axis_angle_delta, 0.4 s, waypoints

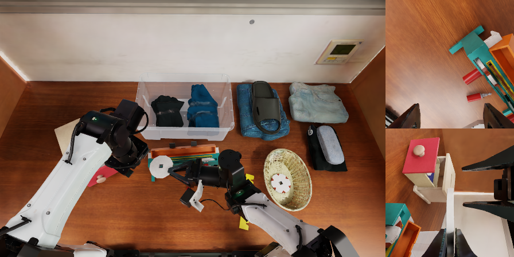R 248 41 191, 17 97 -19, 11 18 98, 5. L 271 154 199, 2 -5 -100, 84 -54 4, 51. Camera 60 -15 820, 47 -1 -88, 0 -100 1

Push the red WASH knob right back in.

right position: 3.9 -1.7 2.1; rotation: -0.31 0.93 -0.21 19.4; gripper: 0.0
left position: -1.9 0.0 -4.0; rotation: 0.15 -0.47 -0.87 40.5; gripper: 3.2
